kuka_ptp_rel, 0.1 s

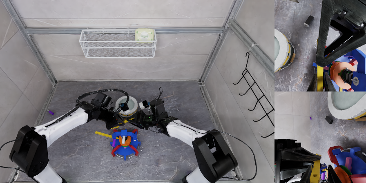R joints 28 89 47 8 -42 58, 305 -24 150, 23 87 -43, 0 -44 -90, 26. L joints -32 96 71 -36 30 33, 299 22 141, 9 -65 -75, -96 -26 10, 9. Camera -120 -51 885, 65 -1 -76, -2 -100 0

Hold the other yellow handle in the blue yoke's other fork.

R: PTP_REL {A1 -0.02, A2 0.10, A3 0.05, A4 0.01, A5 -0.02, A6 -0.02}
R: GRIP(26.7)
L: GRIP(0.0)
